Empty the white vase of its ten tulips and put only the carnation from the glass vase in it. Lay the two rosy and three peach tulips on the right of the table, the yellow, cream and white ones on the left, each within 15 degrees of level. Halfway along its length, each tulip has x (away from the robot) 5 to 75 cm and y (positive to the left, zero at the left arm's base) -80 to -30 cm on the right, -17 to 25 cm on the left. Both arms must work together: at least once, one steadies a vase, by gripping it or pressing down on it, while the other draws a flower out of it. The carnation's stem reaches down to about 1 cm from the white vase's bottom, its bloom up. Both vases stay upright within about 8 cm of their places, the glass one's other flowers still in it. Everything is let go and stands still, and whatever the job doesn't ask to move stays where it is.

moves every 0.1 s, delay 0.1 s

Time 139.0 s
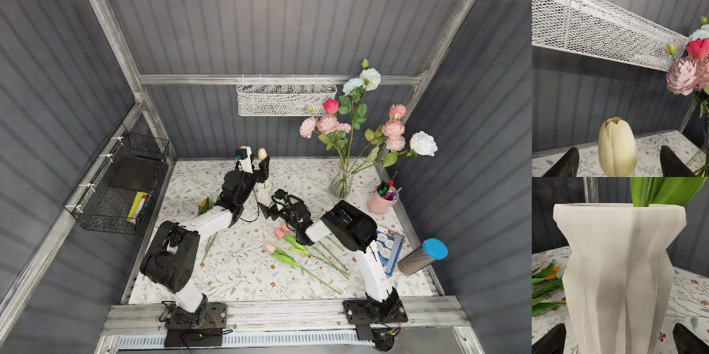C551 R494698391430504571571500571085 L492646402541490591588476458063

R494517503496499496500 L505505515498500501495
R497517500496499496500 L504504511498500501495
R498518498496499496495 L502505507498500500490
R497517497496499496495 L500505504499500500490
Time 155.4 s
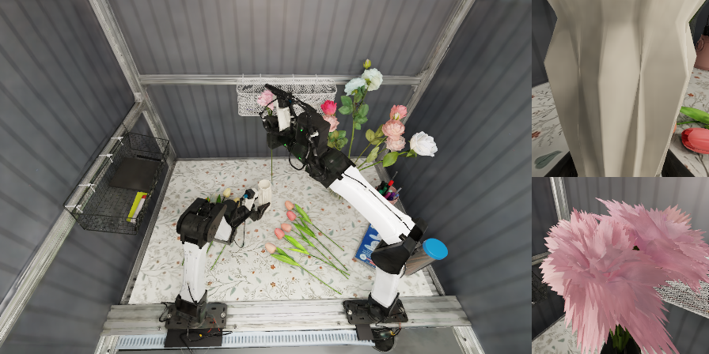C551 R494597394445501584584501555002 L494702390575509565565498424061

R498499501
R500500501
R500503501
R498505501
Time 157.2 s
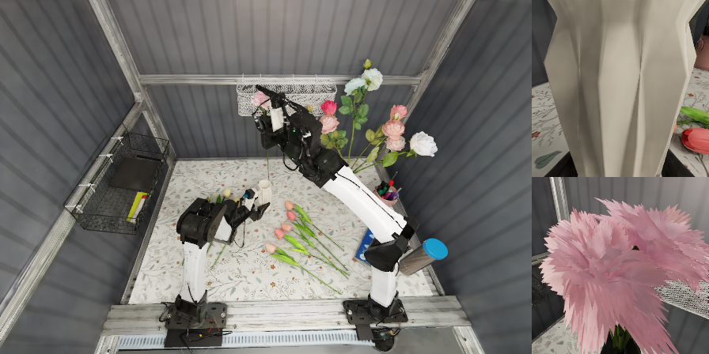C551 R492597394447502584584499553002 L494702390575509565565498424061

hold
R499501500
R498503501
R497504501
R495506501
R493506502
R492505502
R491505503
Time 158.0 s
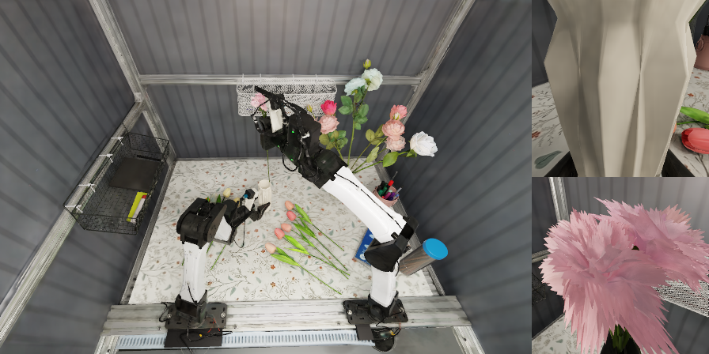C551 R492598394447502585585499553002 L494702390575509565565499424061

R490507504
R489508504
R489508504
R490510504
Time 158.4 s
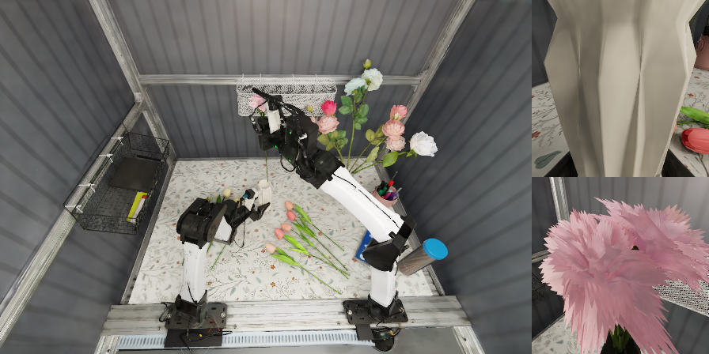C551 R490600395447502585585499553002 L494702390575509565565499424061

R491513504
R493519503
R494522502
R497520499
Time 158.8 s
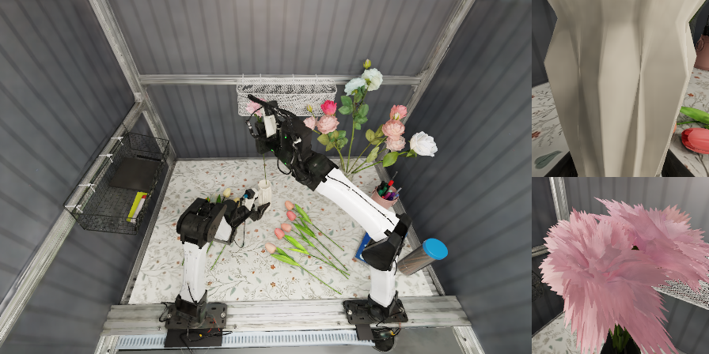C551 R487609397447506585585498553002 L494702390575509565565499424061

R502510495504500505498
R507506492506500507498
R511504491507500510498
R515508489509499512498
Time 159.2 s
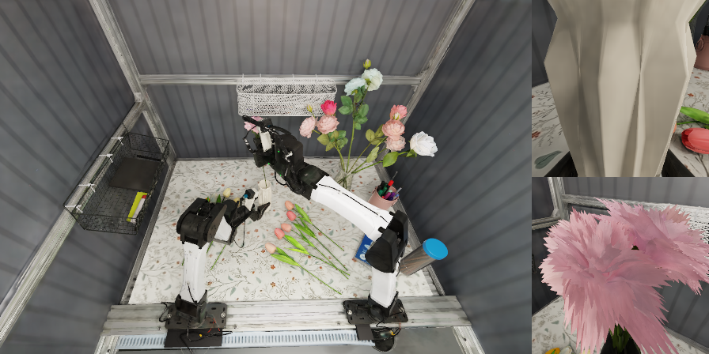C551 R487624397447510584585497553002 L494702390575509565565499424061

R518513489510499514498
R519516486512499516498
R518515484514499517498
R516512485514500516498
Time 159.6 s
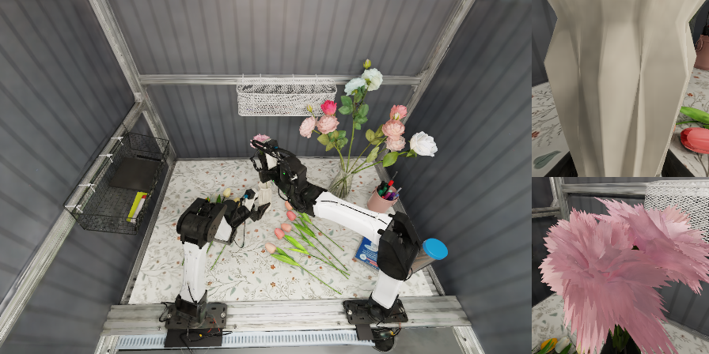C551 R491641393447505585585499553002 L495702390576509565565498424061

R514508486514500515498
R511498489513499514498
R508497492511499511498 L499499502
R505495495508499508498 L499499502
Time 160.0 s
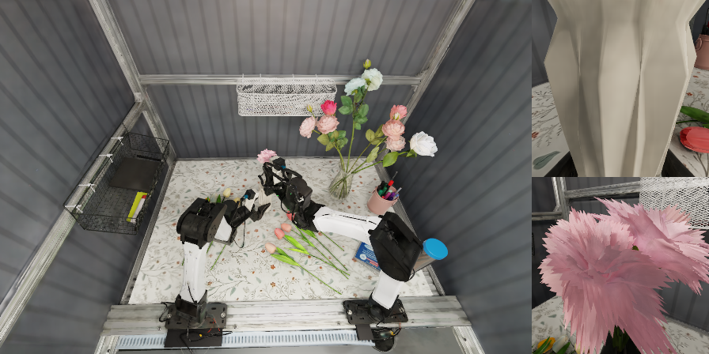C551 R495647390447493584585502553002 L495702389576509565565499424061

R502498497506499506498 L499500502
R501502499504499504498 L499500501
R500505499502499502498
R500506500
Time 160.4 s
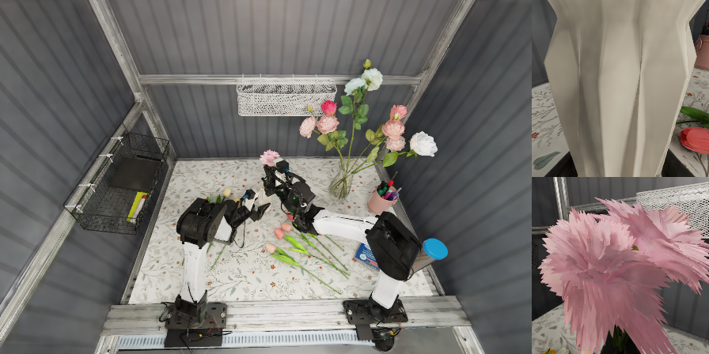C551 R495646389448486584585504553002 L495702389576509565565499424061

R500505500
R501505500
R500506500
R500506500
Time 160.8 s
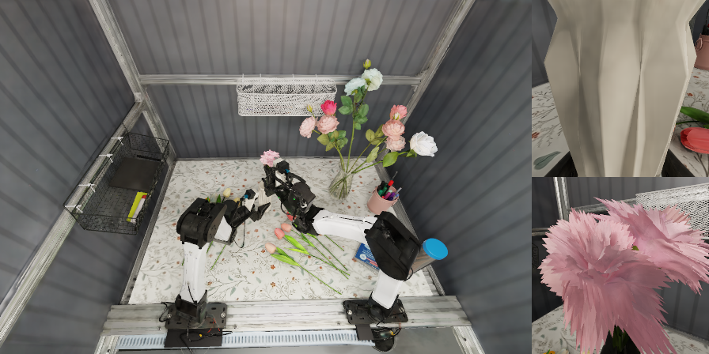C551 R495646389448486584584504553002 L495702390576509565565499424061

R499506500
R499504500
hold
hold
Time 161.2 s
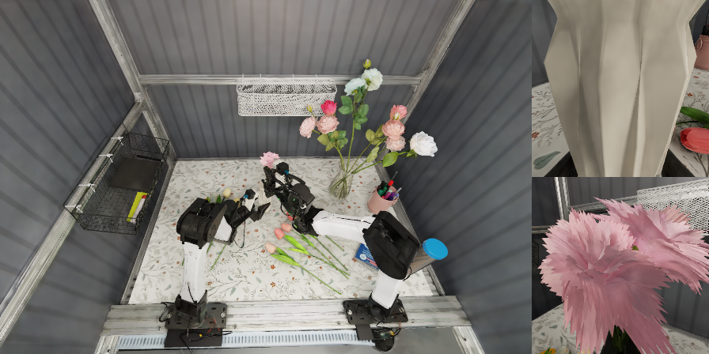C551 R495648389447486584584504554002 L495702390576509565565499424061

hold
hold
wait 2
R501500500500501500518
R501500500500500500518
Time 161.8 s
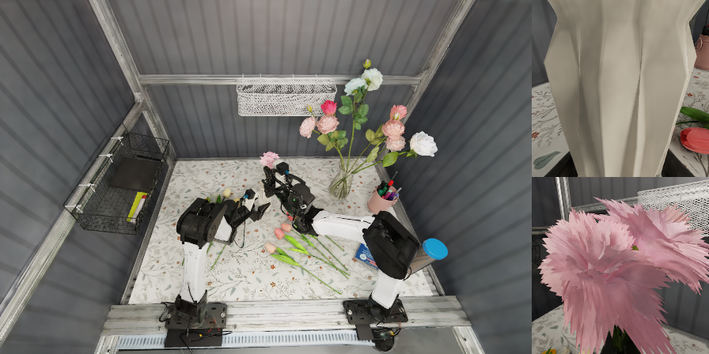C551 R495648389447486583584504554006 L495702390576509565565499424061

R501500500500500500528
R500500500500500500515
R508502487500500500514 L500500500500500500514
R516504474500500500506 L500500501500500500512
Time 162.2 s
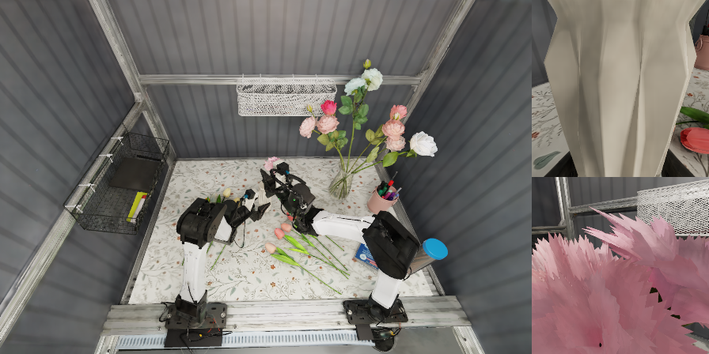C551 R495649389447486583584504554035 L495702390576509565565499424064

R527505457500500500511 L500500500500500500516
R533491448503501503508 L500503500499500500507
R529478451506501506508 L489502490498500501506
R524476461506501507500 L479500481
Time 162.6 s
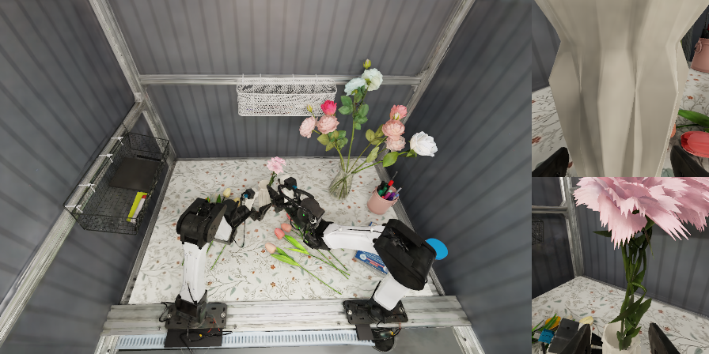C551 R504656375445491583583502555047 L495701390576507565565500424080

R515481479505502505500 L465497469498500501505
R509487490503502503500 L457494464
R504487496502501503500 L464495466
R502488496502501502500 L475496470500504500500
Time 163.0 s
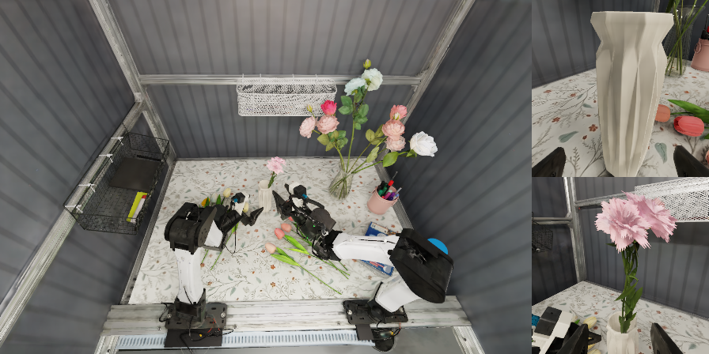C551 R508654370446488583584503555049 L481697381573508568569498427084

R502489496 L490501480500505501500
R502489496 L497505486499505501500
R502490496 L501507491498504501500
R501492497 L500508492498503501500
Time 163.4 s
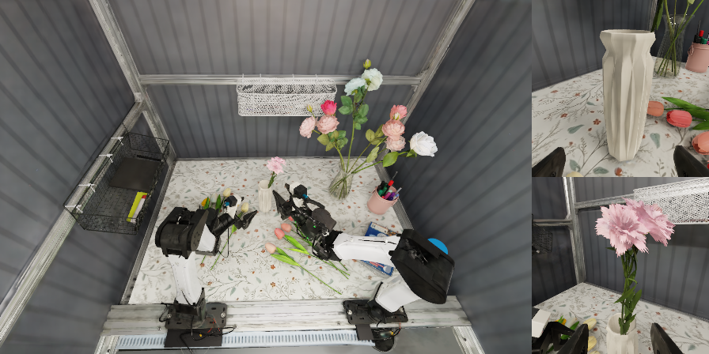C551 R508652370447486584584503554049 L479695378575507566567499425084

R501497499 L499509493498502502500
L499509494498502502500
L499508495
L500506497
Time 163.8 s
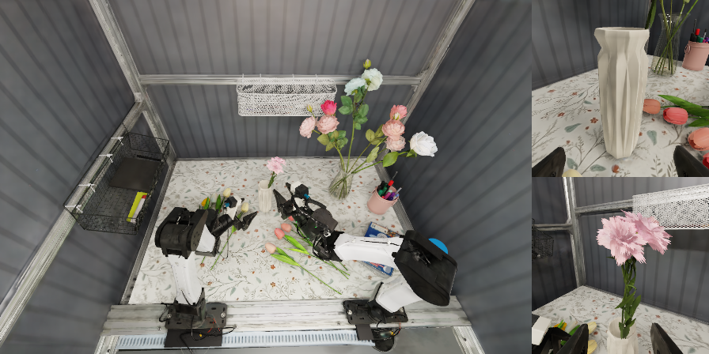C551 R508651369447485584584503554049 L479696377575507565565500424084

L500505498
L500505499
L499504500
L499503500
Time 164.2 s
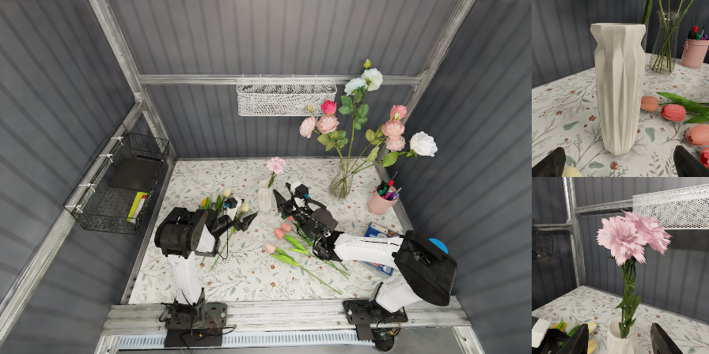C551 R508651369447485584584503554049 L479697376576508565565500424084

hold
hold
hold
hold
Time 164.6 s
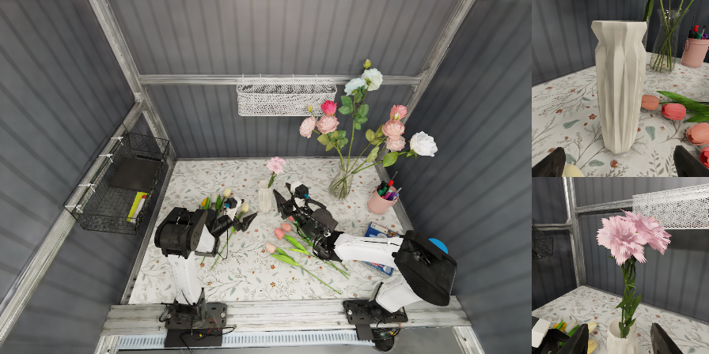C551 R508651369447485584584503554049 L479697376576509565565499424084

hold
hold
hold
hold
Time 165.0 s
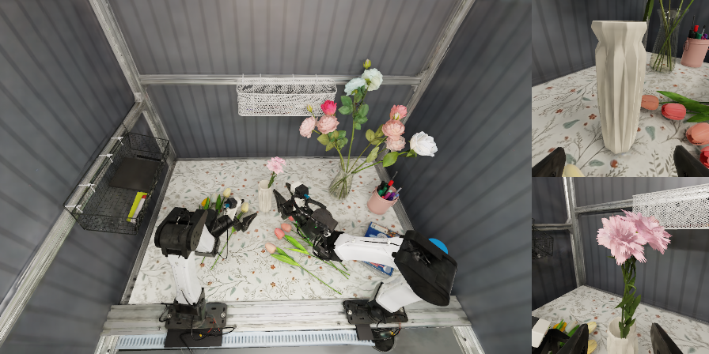C551 R508651369447485584584503554049 L479697376576509565565499424084

hold
hold
hold
hold
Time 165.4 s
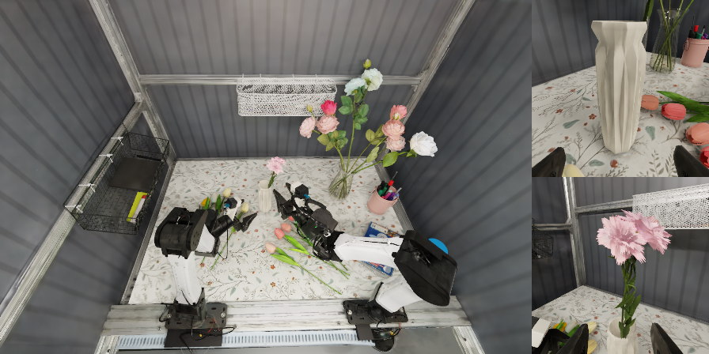C551 R508651369447485584584503554049 L479697376576509565565499424084

hold
hold
hold
hold
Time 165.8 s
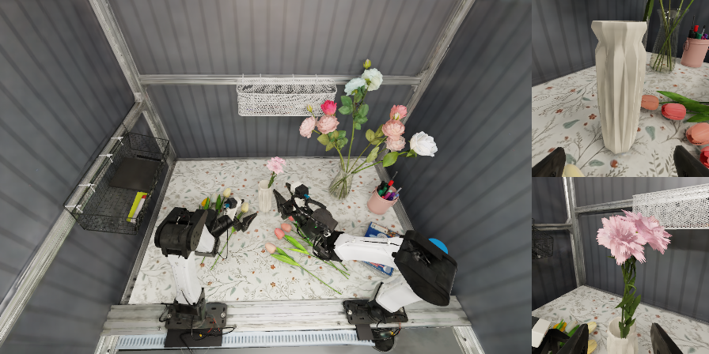C551 R508651369447485584584503554049 L479697376576509565565499424084

done
